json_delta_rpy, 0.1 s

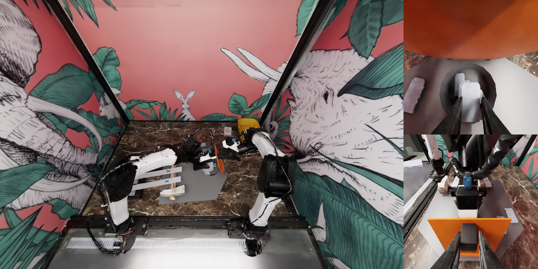R 317 -171 186, -10 89 -45, 99 12 0, 24. L 302 -94 97, 7 -67 -74, -99 -13 2, 29. Camera -43 -67 796, 64 1 -77, 3 -100 1

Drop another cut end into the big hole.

{"right": {"grip": 0.11}, "left": {"position": {"x": -0.1, "y": 0.3, "z": -0.3}, "rotation": {"roll": -0.1, "pitch": 0.3, "yaw": 0.0}, "grip": 0.51}}
